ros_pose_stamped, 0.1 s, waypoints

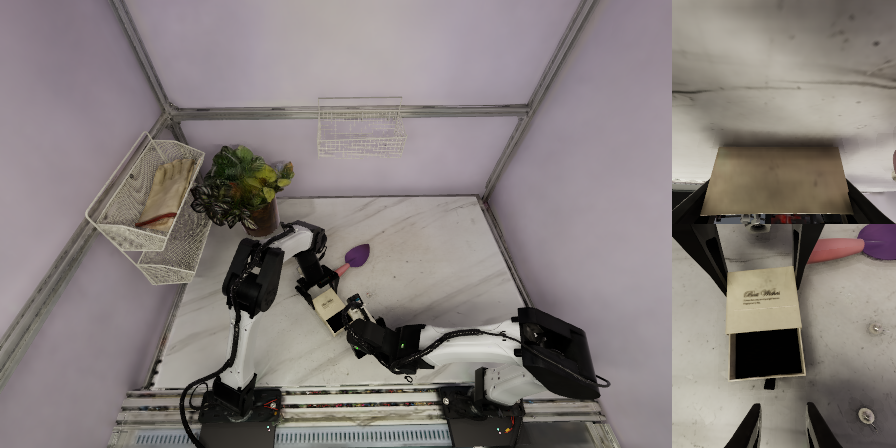R 175 6 73, 57 36 -74, 49 -87 -4, 30. L 284 99 30, -43 -29 -86, 58 -82 -1, 78. Camera -117 63 888, 63 -1 -77, -2 -100 0
right_pose: {position: {x: 0.1753, y: 0.0060, z: 0.0732}, orientation: {x: -0.903, y: -0.232, z: -0.345, w: 0.108}}
right_gripper: {position: 0.0295}
left_pose: {position: {x: 0.2838, y: 0.0986, z: 0.0305}, orientation: {x: 0.918, y: 0.292, z: -0.256, w: 0.077}}
left_gripper: {position: 0.0778}

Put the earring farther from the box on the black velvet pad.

right_pose: {position: {x: 0.1830, y: -0.0291, z: 0.0739}, orientation: {x: -0.948, y: -0.171, z: -0.264, w: 0.054}}
right_gripper: {position: 0.0296}
left_pose: {position: {x: 0.2830, y: 0.0990, z: 0.0307}, orientation: {x: 0.919, y: 0.291, z: -0.255, w: 0.078}}
left_gripper: {position: 0.0725}
